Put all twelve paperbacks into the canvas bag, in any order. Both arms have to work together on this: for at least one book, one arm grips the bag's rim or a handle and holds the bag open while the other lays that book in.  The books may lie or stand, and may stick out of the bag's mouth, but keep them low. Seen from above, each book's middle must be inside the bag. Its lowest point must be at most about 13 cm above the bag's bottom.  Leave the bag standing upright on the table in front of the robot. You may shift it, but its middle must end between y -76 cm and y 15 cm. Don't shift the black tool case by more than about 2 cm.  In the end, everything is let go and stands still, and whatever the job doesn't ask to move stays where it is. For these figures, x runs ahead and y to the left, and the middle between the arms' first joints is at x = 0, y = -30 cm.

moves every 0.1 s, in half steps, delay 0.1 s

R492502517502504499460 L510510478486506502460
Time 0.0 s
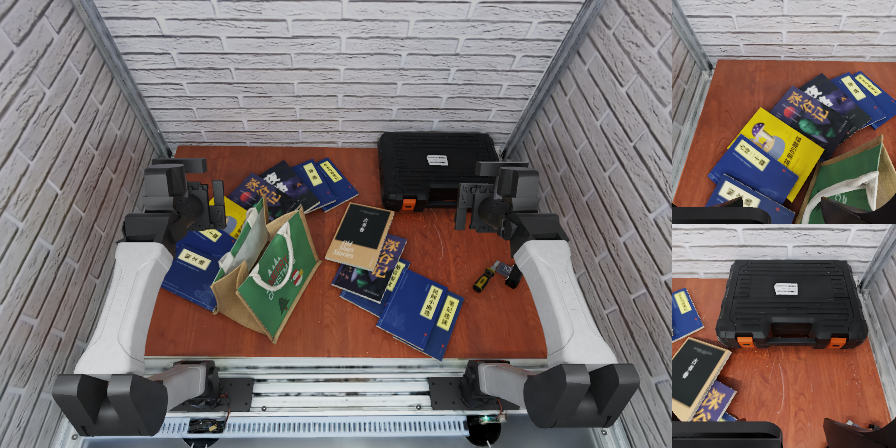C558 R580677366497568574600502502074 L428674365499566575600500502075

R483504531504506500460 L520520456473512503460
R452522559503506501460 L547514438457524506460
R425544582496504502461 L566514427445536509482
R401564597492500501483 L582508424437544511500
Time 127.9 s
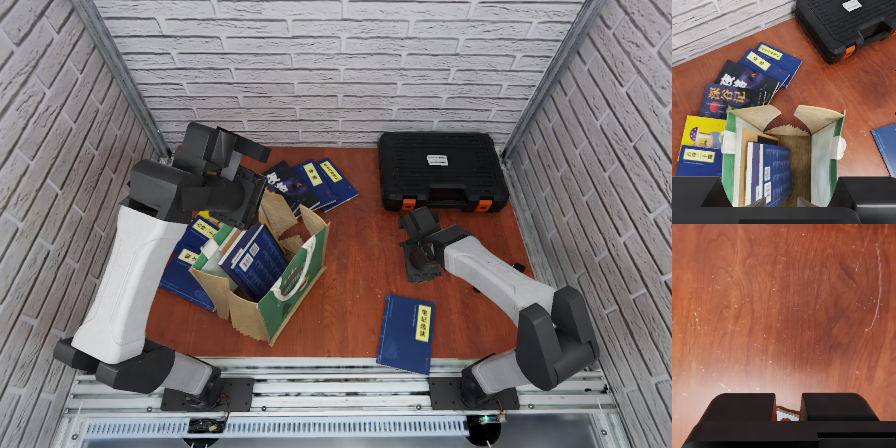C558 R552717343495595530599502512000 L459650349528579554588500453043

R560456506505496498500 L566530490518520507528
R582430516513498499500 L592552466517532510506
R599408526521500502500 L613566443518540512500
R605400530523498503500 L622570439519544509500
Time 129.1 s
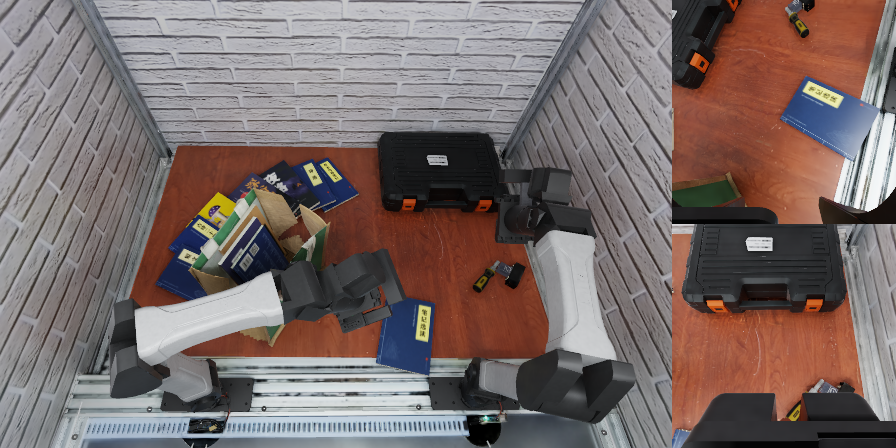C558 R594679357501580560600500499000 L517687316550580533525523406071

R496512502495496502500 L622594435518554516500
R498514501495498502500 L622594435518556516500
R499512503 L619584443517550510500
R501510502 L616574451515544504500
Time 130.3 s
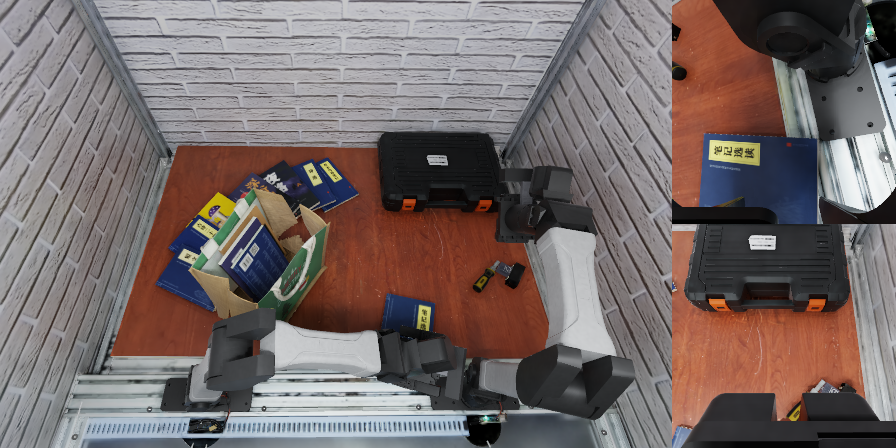C558 R594681357499582558600501501000 L546719299551584521482534408071

L486522498501502506500
L485522496501502506500
L486520498501502506500
L490514498
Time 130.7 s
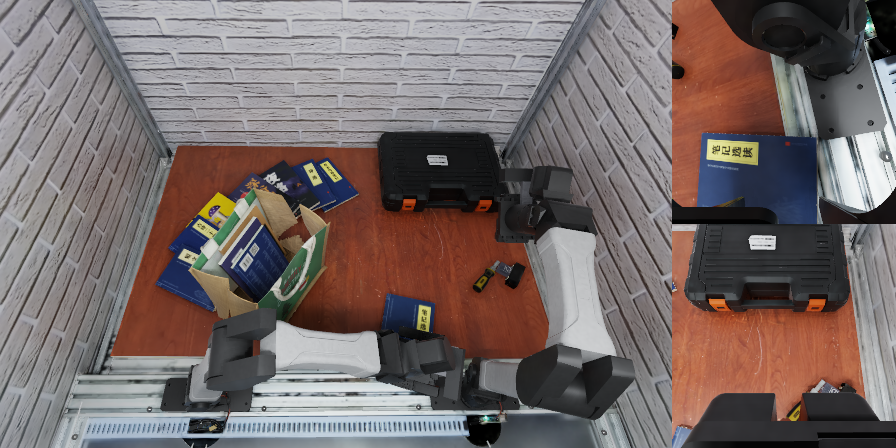C558 R594681357499582558600501501000 L545721299549585521481534408071

L497506497
hold
hold
hold
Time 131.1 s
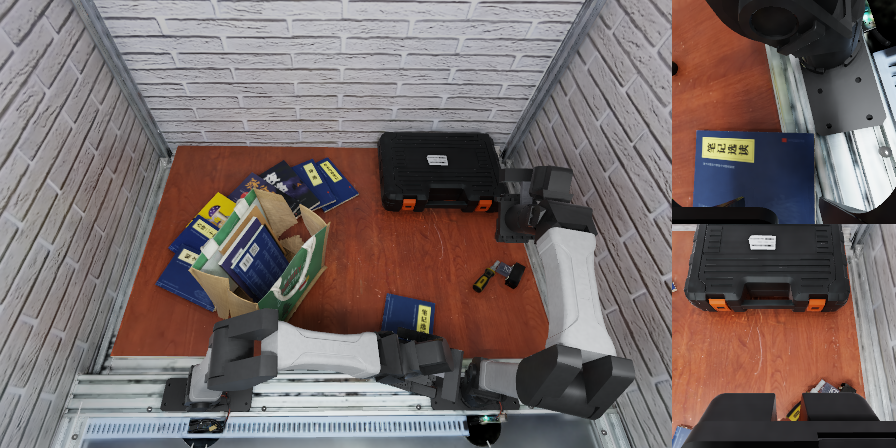C558 R594681357499582558600501501000 L544722299549585521480534408071

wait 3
L507512501499500498500
L512524501500500496500
L509538500
L502544499500500500500
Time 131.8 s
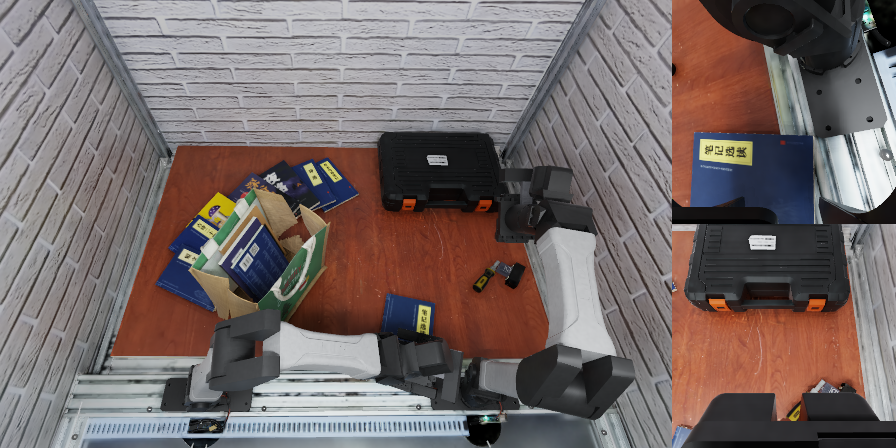C558 R594681357499582558600501501000 L545725299549585521481534408071

L501528502
L505510502
L515500513504500494500
L521500523507498490500
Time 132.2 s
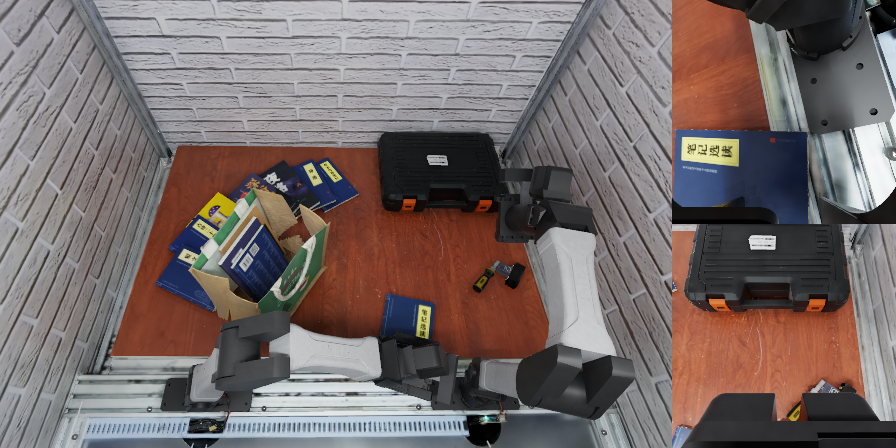C558 R594681357499582558600501501000 L544729299547586520479533408071

L525500537522496486500
L530498548538492481500
L530494552555490476500
L527490556566488475500
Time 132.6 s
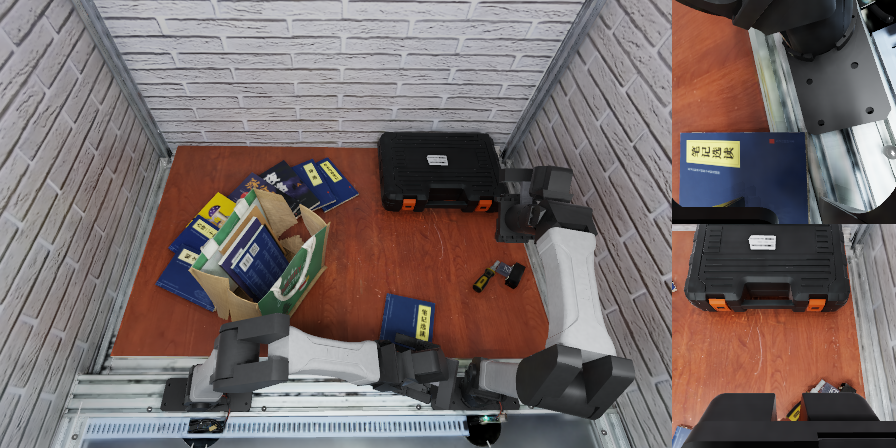C558 R594681357499582558600501501000 L544728298550583527477542412071

L523498556562486477500
L519506557552486479500
L515514553534486483492
L509520551520484487492
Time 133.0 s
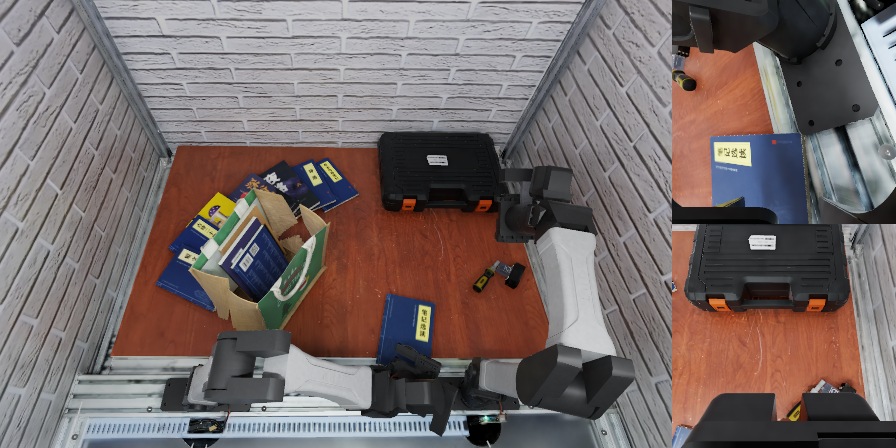C558 R594681357499582558600501501000 L545727297555572543477562425065

L505512550513484490488
L503500542511486491493
L498496525506490495460
L505482515506494493460
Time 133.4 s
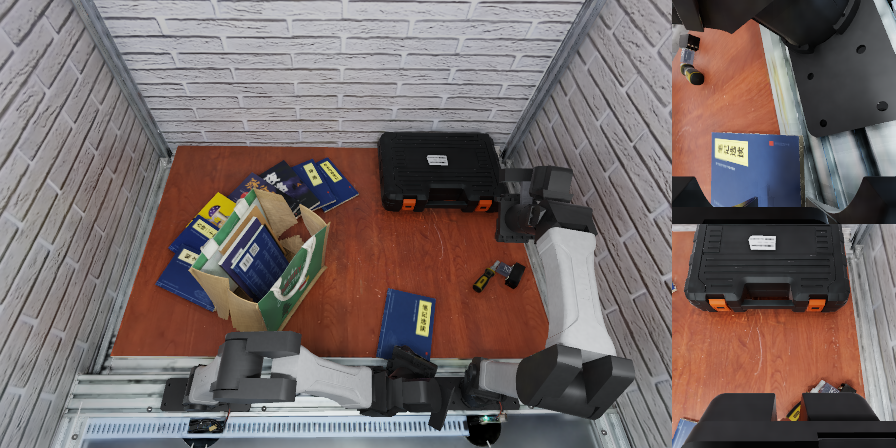C558 R594681357499582558600501501000 L544730302554569548481566427041

L507482510504496494460
L505484511504496494481
L504486509502496495488
L504486509502496495488
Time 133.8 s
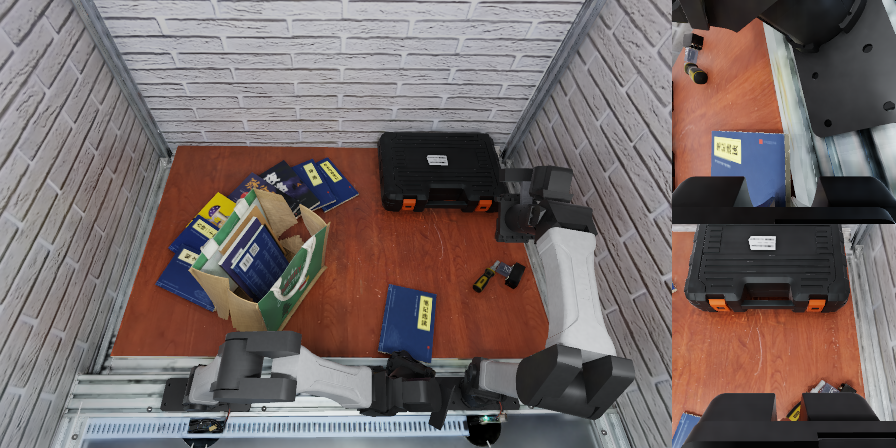C558 R594681357499582558600501501000 L545729302555568549482567428013

L503488507502496495488
L501472513509496496490
L499458518514494496490
L499434518524496496490
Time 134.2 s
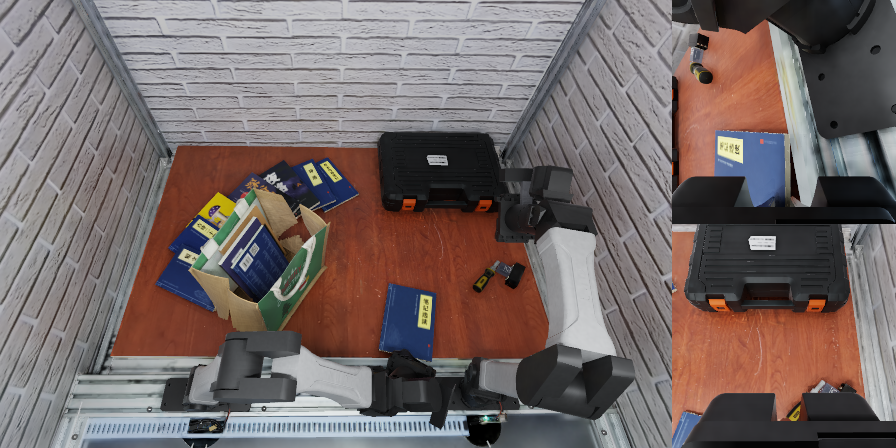C558 R594681357499582558600501501000 L545729303555566552484569429013

L499412518532496492490
L504392514535498489490
L507382510536498486490
L508392503527500488491
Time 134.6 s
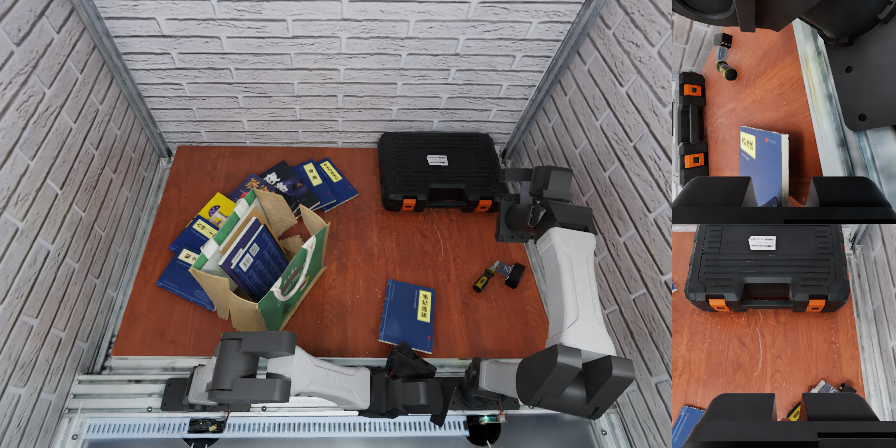C558 R594681357499582558600501501000 L544719306555557562486579440008

L508408499521502488493
L507430497511502491493
L509446496508502492494
L509456496505502491494
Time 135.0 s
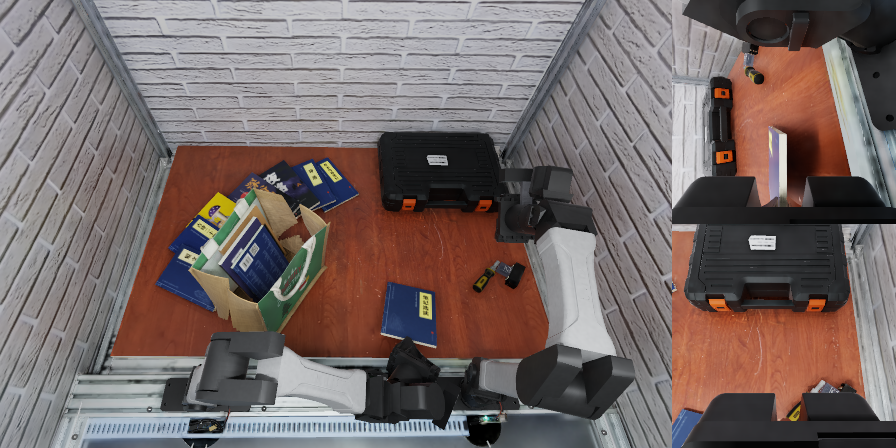C558 R594681357499582558600501501000 L544712307556551565487583446007

L509460496503502492494
L509462496503502492494
L508462494501502493494
L508466494501502493494
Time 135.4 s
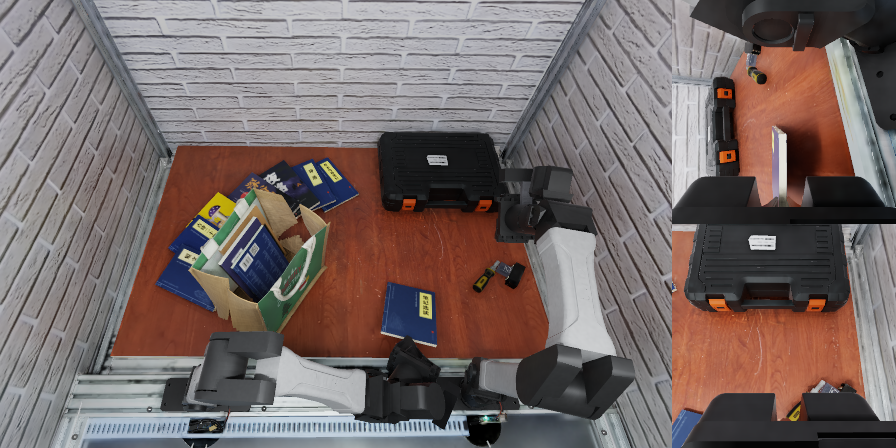C558 R594681357499582558600501501000 L544711307556550566487584447006

L508474494501502493494
L507484497
L504496500
L503498503
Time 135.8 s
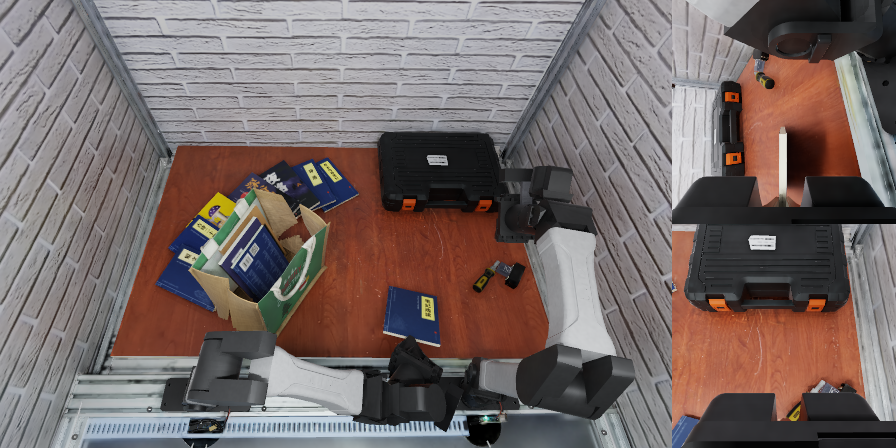C558 R594681357499582558600501501000 L545708306558549566489584448006

L503498503
L503498503
hold
hold
hold
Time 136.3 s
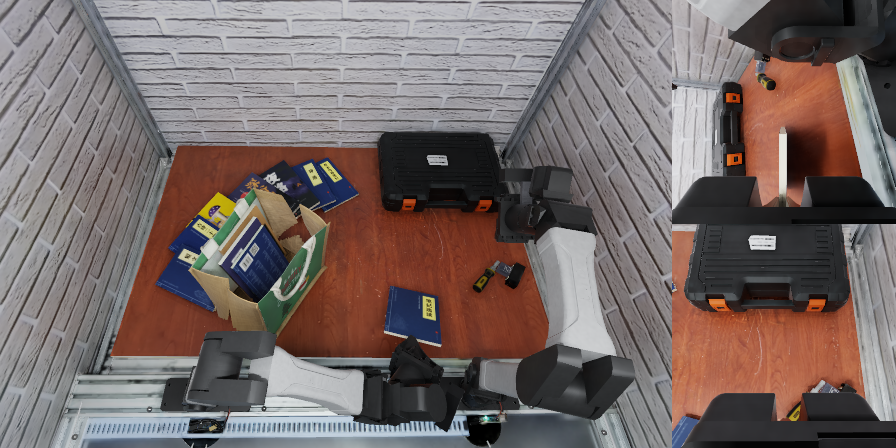C558 R594681357499582558600501501000 L546707306558548566489585448006

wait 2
L481494502498498505495
L462484504495496509495
L431444511492492506495
L406408516490490502495
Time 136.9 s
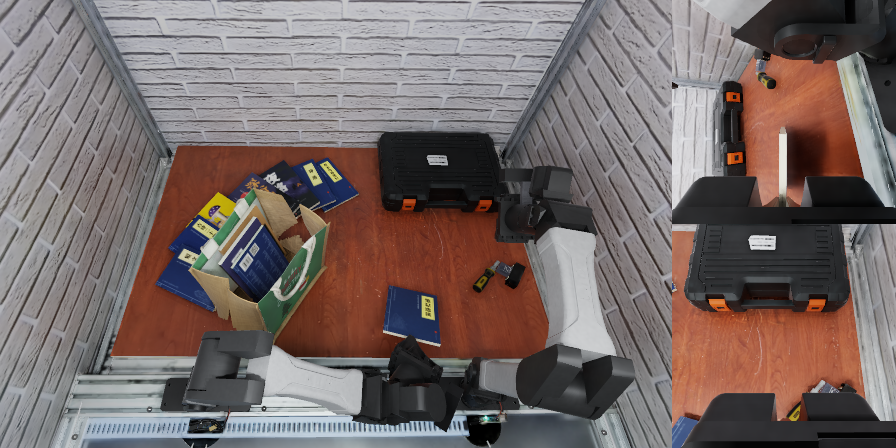C558 R594681357499582558600501501000 L542701306558549566490584446006

L387380522488488497495
L374380528487486499495
L370396527485486505495
L375406523483486510495
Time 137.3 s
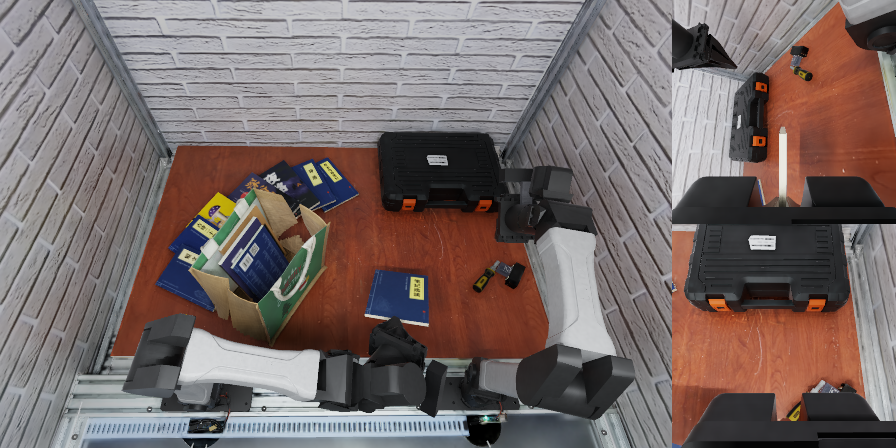C558 R594681357499582558600501501000 L526674311558545567503582442006

L382402520482488508495
L383396517481488506495
L382394515480488504495
L382396515480488504495
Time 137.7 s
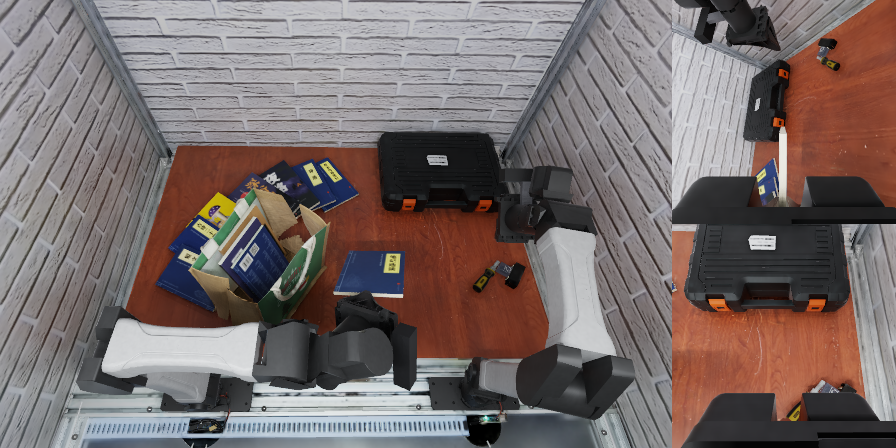C558 R594681357499582558600501501000 L513653314557545568512578438006

L388404513480490504495
L392412513481490506495
L407424508479490503495
L422436506477490497495
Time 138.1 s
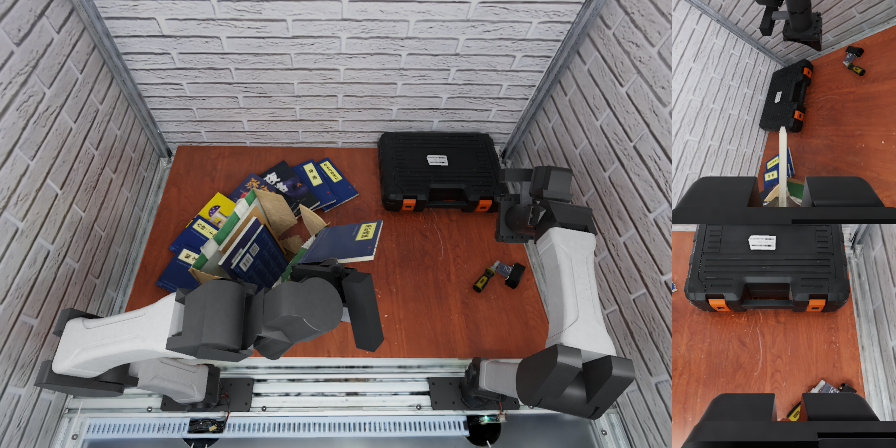C558 R594681357499582558600501501000 L495625318558542570528571435006

L437468506467486486495
L448498506459482477495
L447528504450476467495
L444536501444474457495
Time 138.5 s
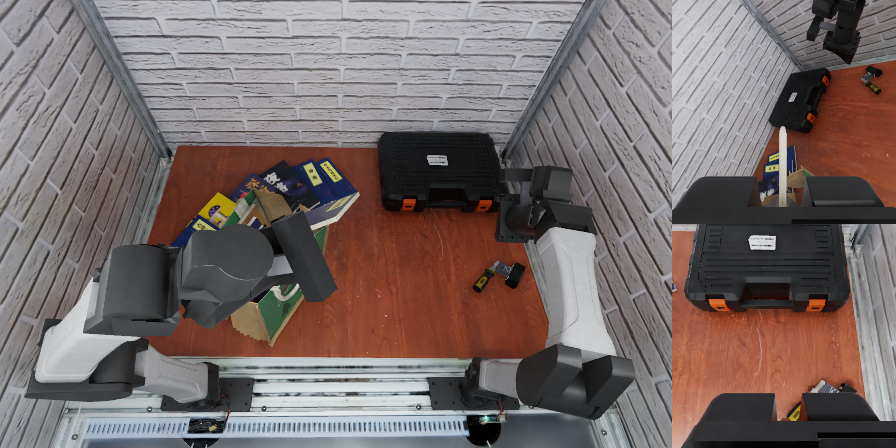C558 R594681357499582558600501501000 L485618322557541572546557431006

L436534498443474451495
L435532496445476450495
L448532492449482455495
L464536494451488458495
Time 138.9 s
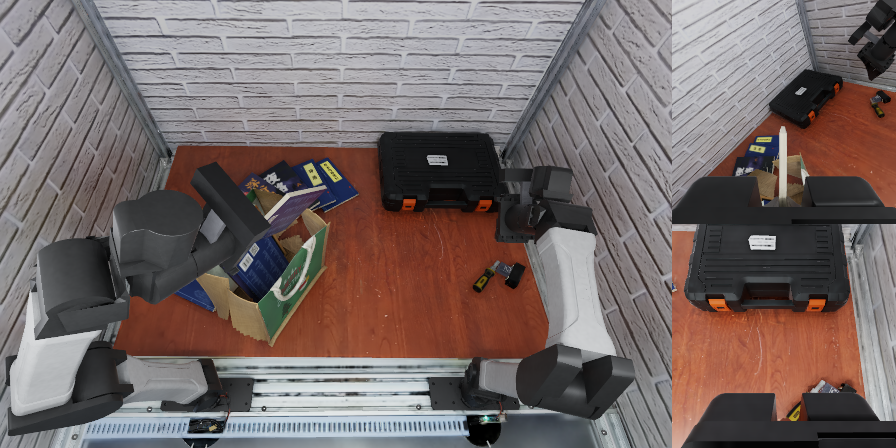C558 R594681357499582558600501501000 L466617326552539576574523437006

L478540495453492464495
L483540497454494466495
L488536497458496469495
L485532500463494471495
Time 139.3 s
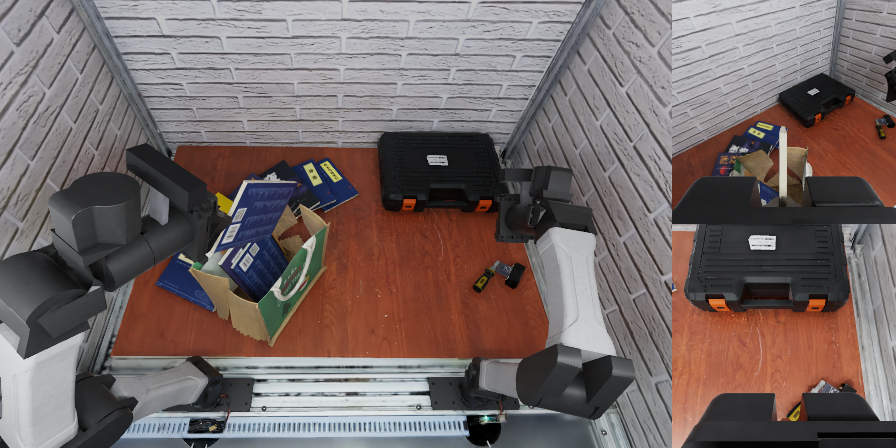C558 R594681357499582558600501501000 L457619329547541578585504447006

L488528503470494476495
L490522507477494482495
L506518504483502486495
L515516500484506489495
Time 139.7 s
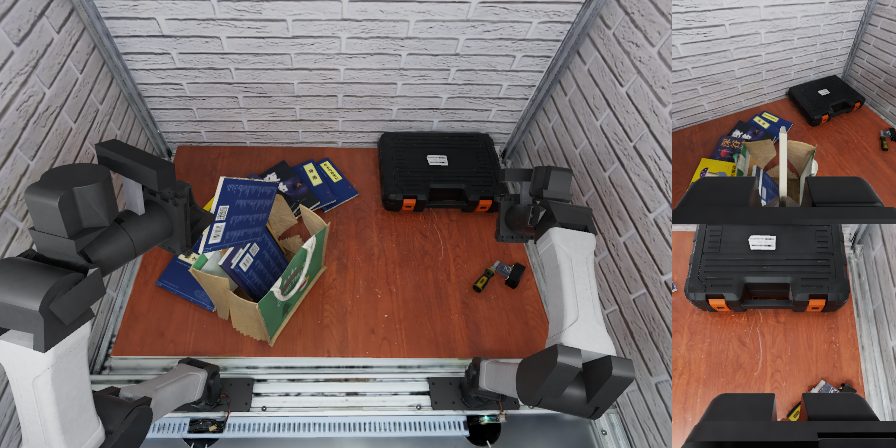C558 R594681357499582558600501501000 L451620330542543580590494456006

L522516499485508491495
L520516500486508493495
L518518501486506493495
L518518501486506493495
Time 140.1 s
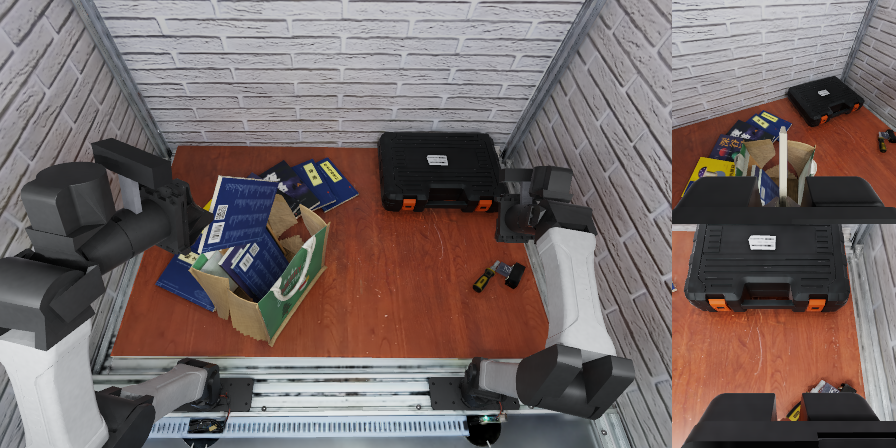C558 R594681357499582558600501501000 L452620330544544578589492454006

L515516500489504494495
L509514500492504497495
L504510500
L502506499
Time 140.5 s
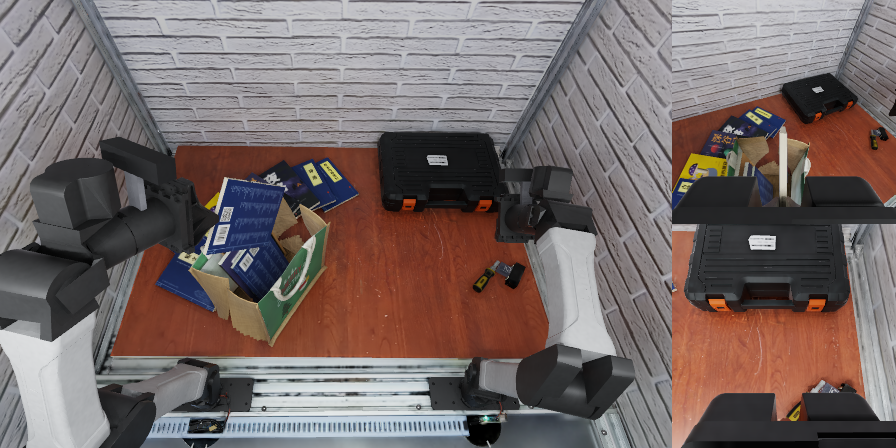C558 R594681357499582558600501501000 L453622330546546576588489453006

L502504499
hold
hold
hold
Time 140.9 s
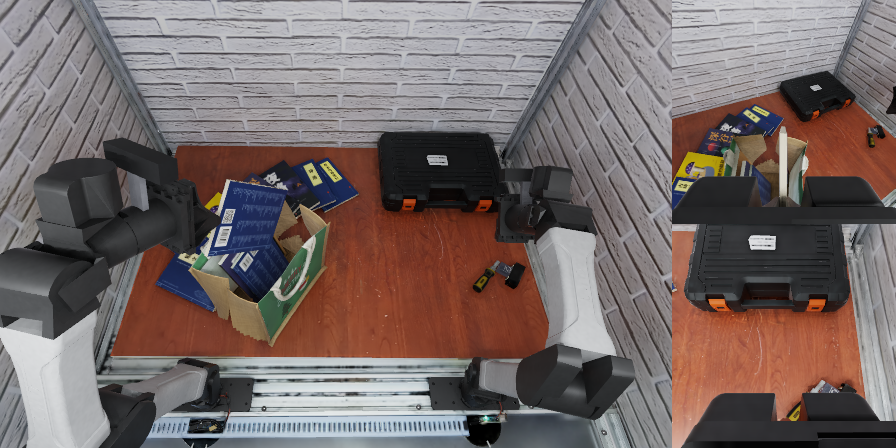C558 R594681357499582558600501501000 L454622330547546575587488453006

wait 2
L499512507495500502495
L500526511489502505495
L504554520479504507495
L510576528469506509495
L510574528471506509495
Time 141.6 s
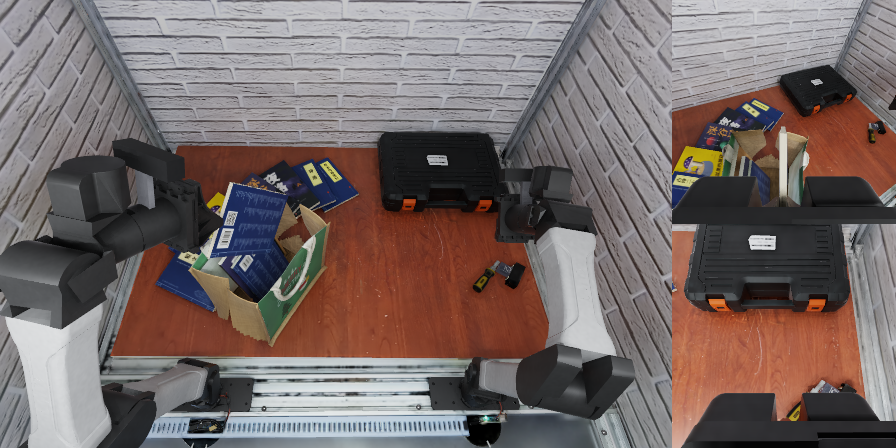C558 R594681357499582558600501501000 L454629332546554571588486454006

L510574528471508509495
L512576527473510508495
L515572524475510507495
L517576528475512507495
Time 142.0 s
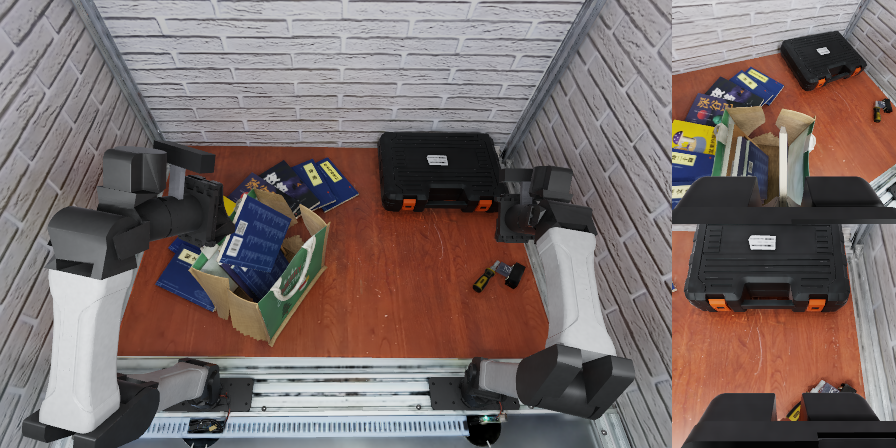C558 R594681357499582558600501501000 L455644336544569557588481456006

L516578532476512506495
L515576535478512505495
L516576537480512504495
L514574537482512504495
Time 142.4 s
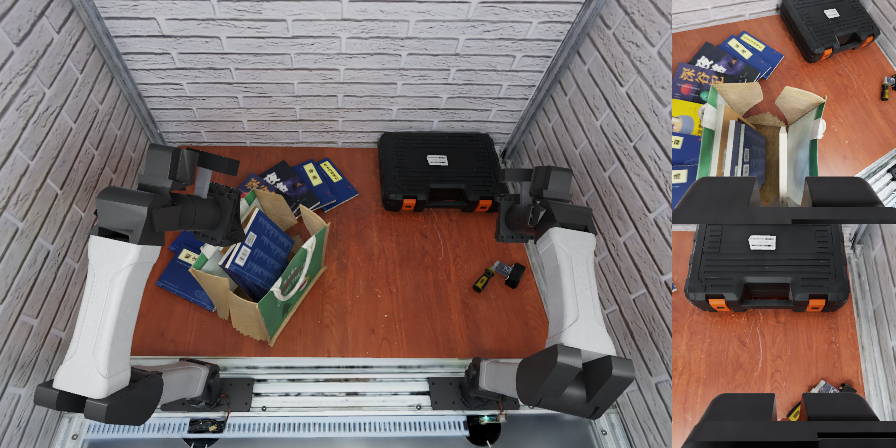C558 R594681357499582558600501501000 L457658340543579544587477456006

L514570536486512502495
L509572535488510503495
L506574537491510504495
L504560533495508502495
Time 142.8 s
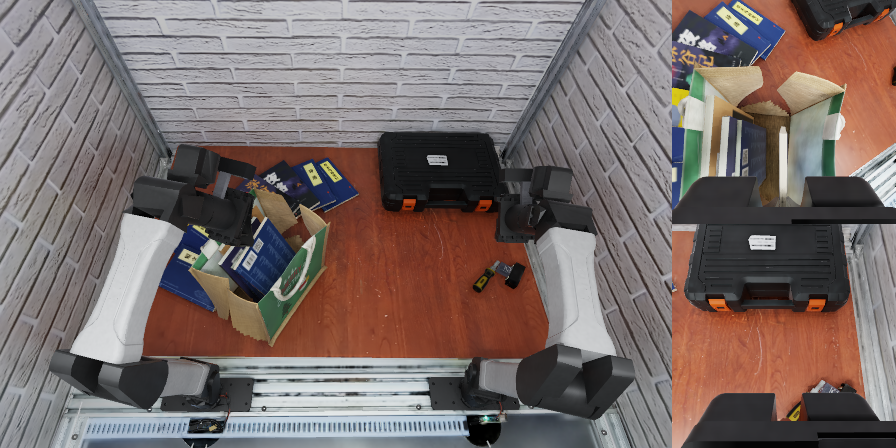C558 R594681357499582558600501501000 L458669344542584535586476456006

L500558535495508502495
L497552532497506503495
L496550530499506503495
L494546525497504503495
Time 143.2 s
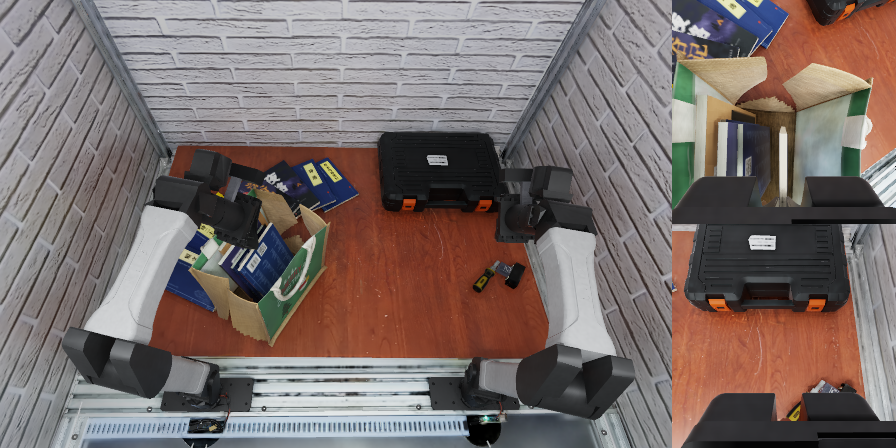C558 R594681357499582558600501501000 L458679347540587530586476455006

L492538521
L491532519499502503495
L489528516
L490526513497502503495
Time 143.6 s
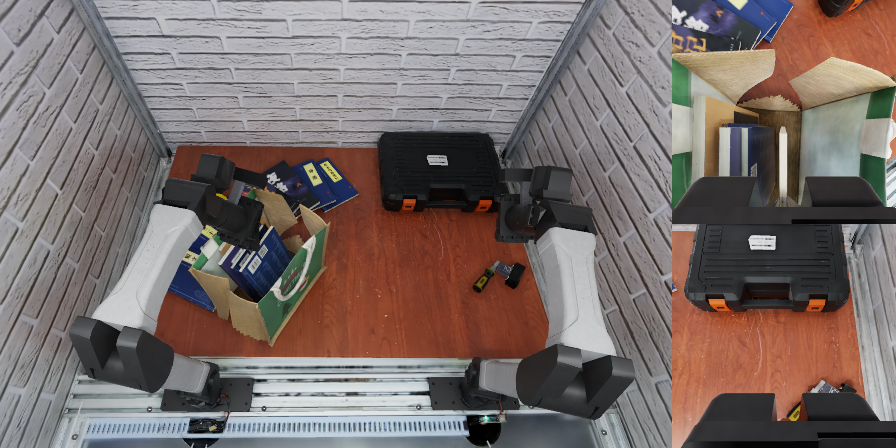C558 R594681357499582558600501501000 L457682349540587529586476454006

L492520512
L492522508496502502495
L491522504495500502495
L489526500493500503495
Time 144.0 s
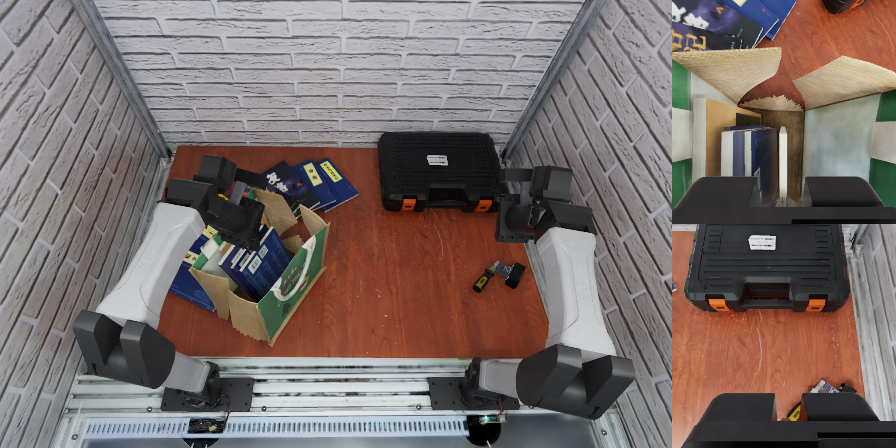C558 R594681357499582558600501501000 L456685349539588528586476455006

L492520501495500502495
L492516501
L493510503
L493508503
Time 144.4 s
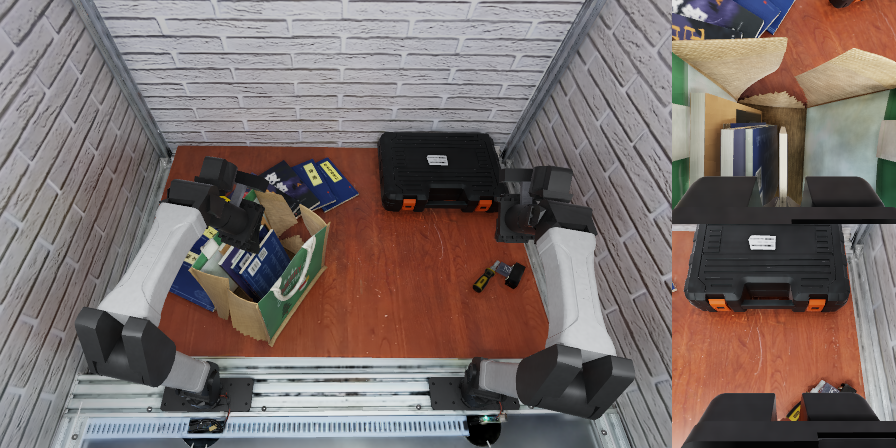C558 R594681357499582558600501501000 L456686349539588526586476455006

L495508502
L495508502
L495508502
L496506502
L498504501
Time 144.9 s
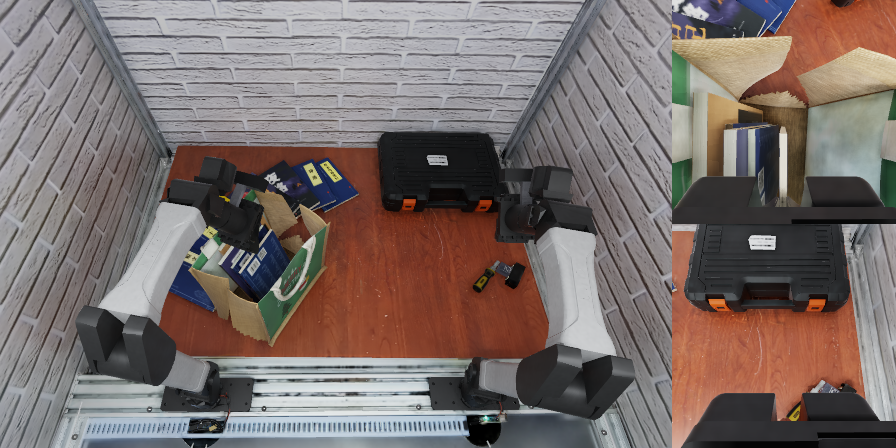C558 R594681357499582558600501501000 L456687350538589526586476455006

hold
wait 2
L500500500500500500514
L500500500500500500513
L495496498498502501513
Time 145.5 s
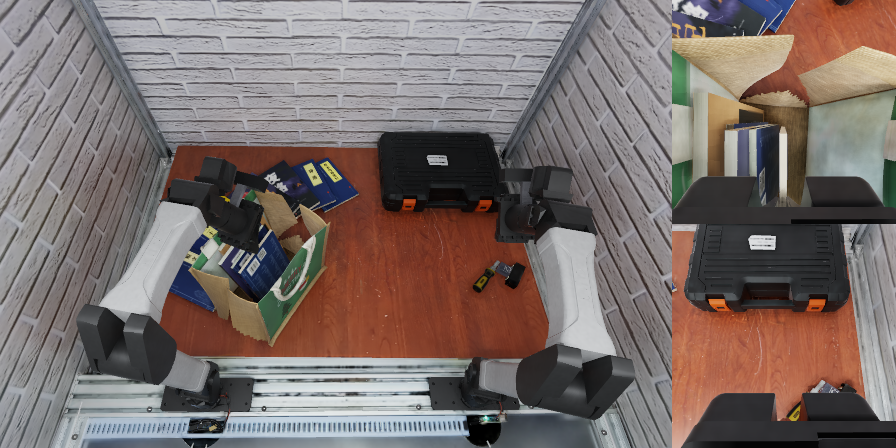C558 R594681357499582558600501501000 L455687350538589526586476455020

L490492498
L488486492494502501500
L490480487491502500500
L492452482493502499500
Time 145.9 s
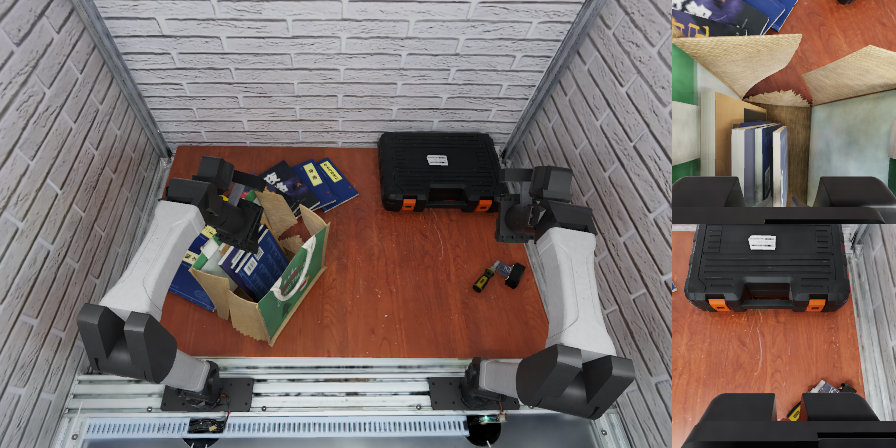C558 R594681357499582558600501501000 L454687350538589525586476455018

L491430475
L496400482507498497500
L500384485515494495500
L530394504528488499527
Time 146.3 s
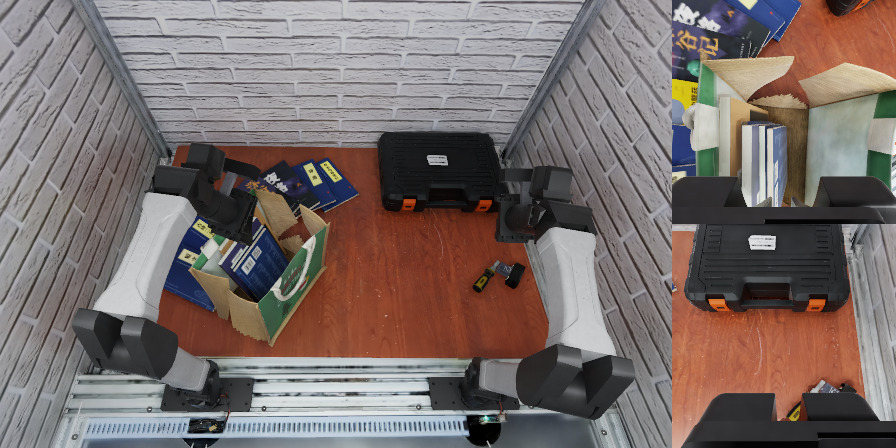C558 R594681357499582558600501501000 L453672351538587532587479455024

L559408520538482501527
L608440531544480505515
L639458546548476505500
L647476546545478504500
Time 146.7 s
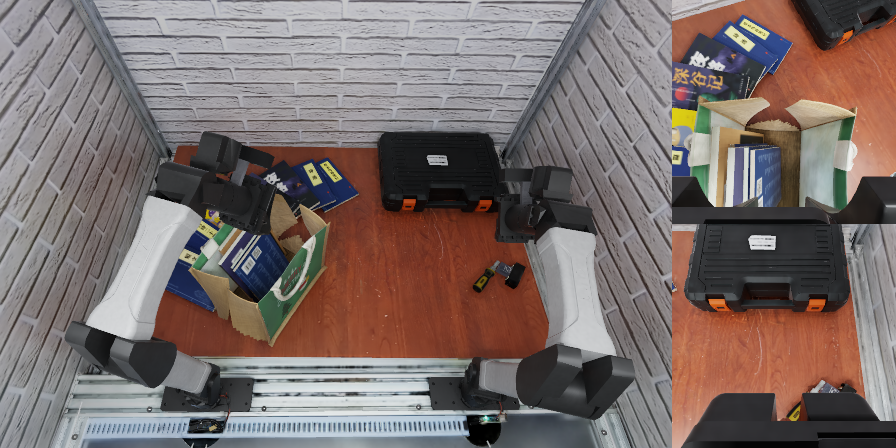C558 R594681357499582558600501501000 L468665353536581546587489452045

L643492541539480504500
L609510528524486505500
L580518517511492506500
L536508512505490502500
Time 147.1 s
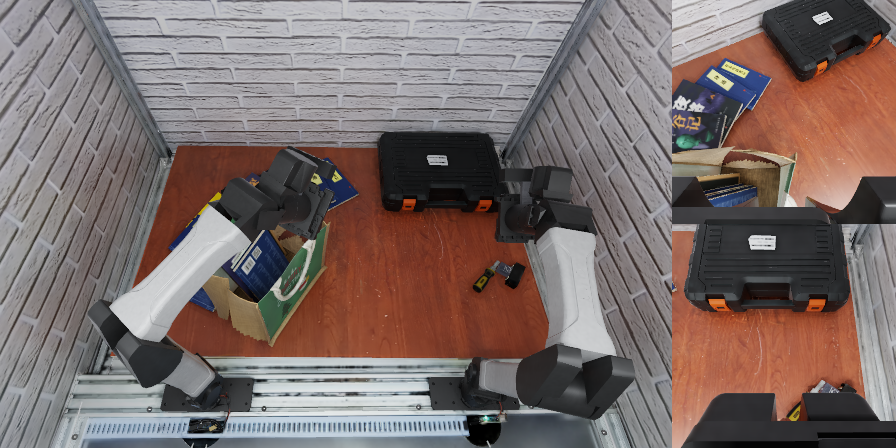C558 R594681357499582558600501501000 L491667355533576556586499450045

L513494510506490499500
L503484507505492498500
L502482505505494496500
L502484504505496496500
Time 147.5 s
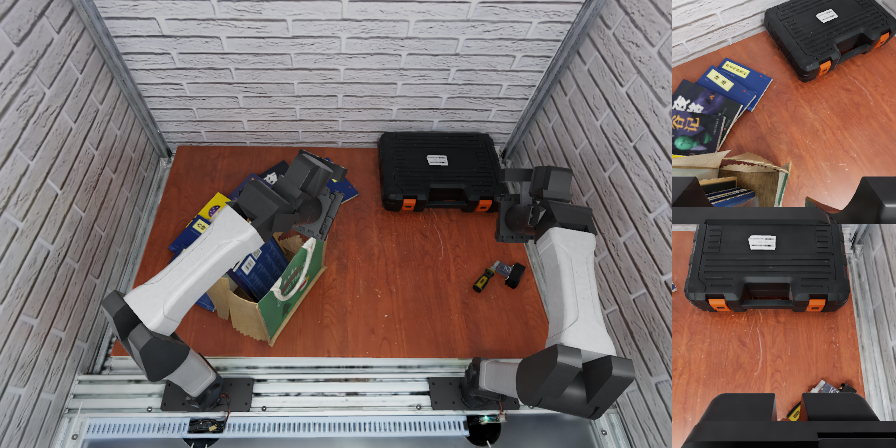C558 R594681357499582558600501501000 L492668356531576557588500452045

L503484503505496496500
L503484503
L501486502
L503490501
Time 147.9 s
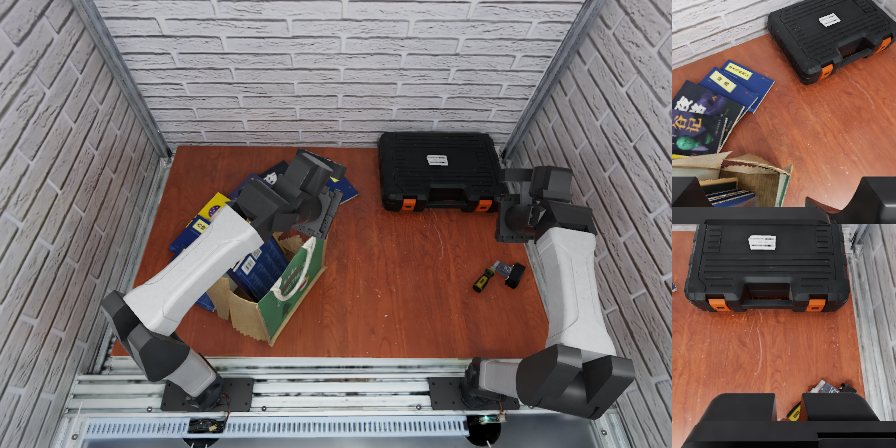C558 R594681357499582558600501501000 L492667356531574559589500454045

L502496499
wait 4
L504500505503502497500
L510504509506500495500
L510524509506500495500
